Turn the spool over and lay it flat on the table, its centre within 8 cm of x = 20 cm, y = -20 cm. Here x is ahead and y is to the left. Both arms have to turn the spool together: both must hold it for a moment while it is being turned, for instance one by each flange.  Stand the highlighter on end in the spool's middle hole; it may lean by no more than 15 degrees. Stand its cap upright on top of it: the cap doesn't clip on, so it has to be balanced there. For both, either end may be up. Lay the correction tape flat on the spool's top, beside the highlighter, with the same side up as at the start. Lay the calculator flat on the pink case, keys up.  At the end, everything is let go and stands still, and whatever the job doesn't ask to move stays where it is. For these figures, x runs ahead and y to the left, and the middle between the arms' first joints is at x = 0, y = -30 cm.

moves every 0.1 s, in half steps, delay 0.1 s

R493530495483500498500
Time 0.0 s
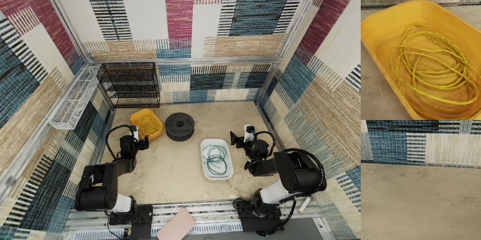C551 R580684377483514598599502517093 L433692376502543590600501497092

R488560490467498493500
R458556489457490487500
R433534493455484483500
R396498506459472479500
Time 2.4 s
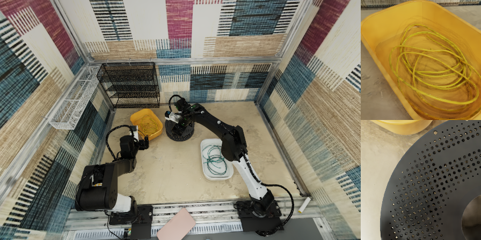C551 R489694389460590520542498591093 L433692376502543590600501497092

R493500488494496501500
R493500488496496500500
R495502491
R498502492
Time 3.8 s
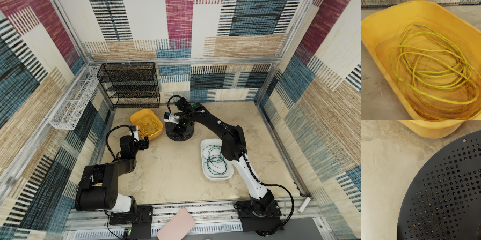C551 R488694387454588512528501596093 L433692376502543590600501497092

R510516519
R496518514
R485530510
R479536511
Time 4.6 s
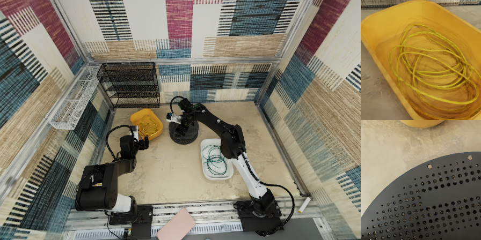C551 R490699391454588511526502597092 L433692376502543590600501497092

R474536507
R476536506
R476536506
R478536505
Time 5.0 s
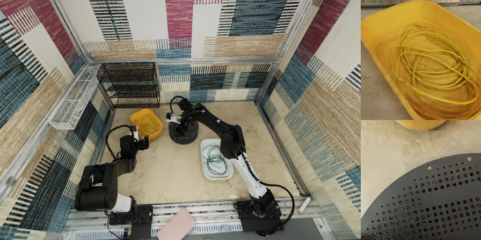C551 R489699391453588511526502597092 L433692376502543590600501497092

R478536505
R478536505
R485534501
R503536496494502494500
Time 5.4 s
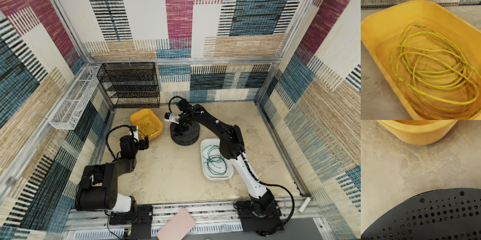C551 R486699392450586513525499597092 L433692376502543590600501497092

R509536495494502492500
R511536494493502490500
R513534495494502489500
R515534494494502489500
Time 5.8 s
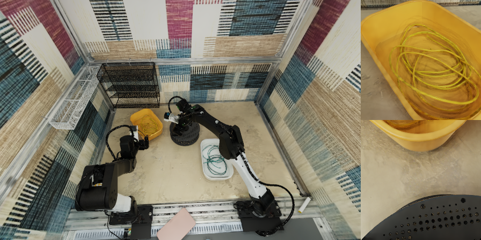C551 R484699392448585513525500597092 L433692376502543590600501497092

R517534493494502489500
R517534493494502489500
R517534493494502489500
R517534493494502489500
R521528489493502488500
R528522485491502487500
R540506481491500487500
R551488477491500487500
R562472471492498484500
R571454467493494483500
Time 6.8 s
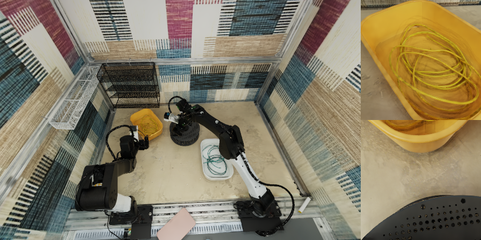C551 R485699392448585513524500597092 L433692376502543590600501497092

R580452459495482478500
R589452455497472474500
R593460453499464473500
R591466449499462473500
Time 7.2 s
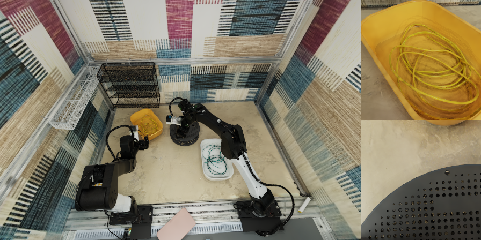C551 R491699387455589505513500599092 L433692376502543590600501497092

R579468458498470479500
R566468467498478483500
R552466479500486487500
R543466484499492489500
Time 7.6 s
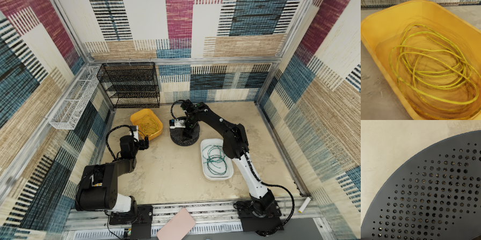C551 R497700382461592499499501600092 L433692376502543590600501497092

R541466487500496491500
R538464491501500493500
R530460500
R526456502
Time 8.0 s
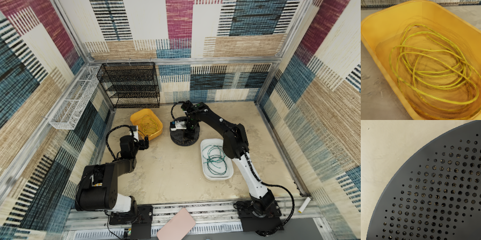C551 R500701380465594495495504600092 L433692376502543590600501497092

R521452505505502502500
R512454505506502503500
R503466501506500503500
R497486499
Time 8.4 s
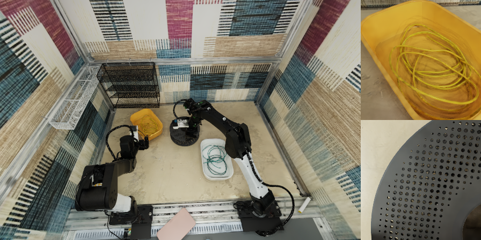C551 R503696381465594497497502600092 L433692376502543590600501497092

R496504497
R496514497
R497514499
R498514501
R498512501
R498512501
R498512501
R498510501
R498510501
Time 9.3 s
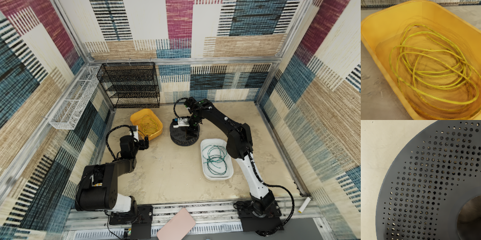C551 R503694381465594498497501600092 L433692376502543590600501497092

R499508503
R499508503
R493512504
R485516506501502502500
R482522505
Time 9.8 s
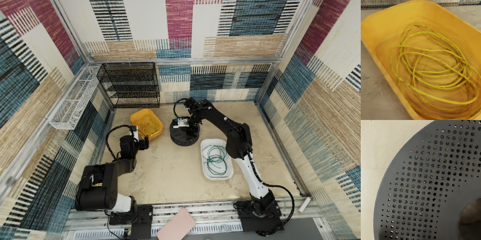C551 R503696381465594497497501600092 L433692376502543590600501497092

R478522501
R478528496
R477530494
R480522497501500502500
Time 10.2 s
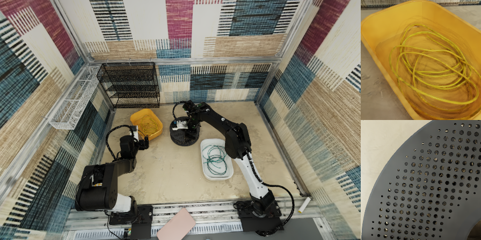C551 R502701381465594498497501600092 L433692376502543590600501497092

R485522497
R489514497
R493510495
R493504495
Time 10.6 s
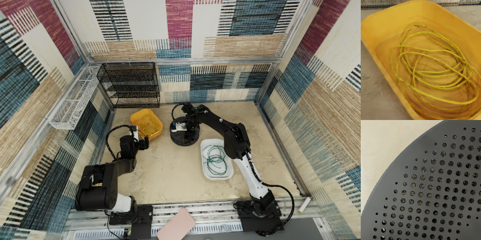C551 R500704380465594498496501600092 L433692376502543590600501497092

R494500497
R494498497
R494496497
R494496497
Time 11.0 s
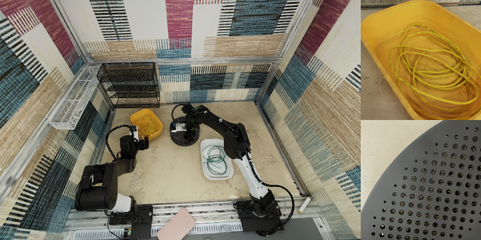C551 R500705380465594498497501600092 L433692376502543590600501497092

R496496497
R497496499
hold
hold
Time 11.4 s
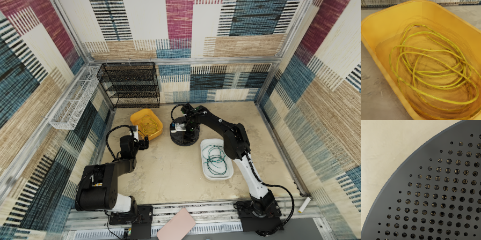C551 R499705380465594498497501600092 L433692376502543590600501497092

hold
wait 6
R501498502499500498460
R501498502499500498460
R500498500499500498460
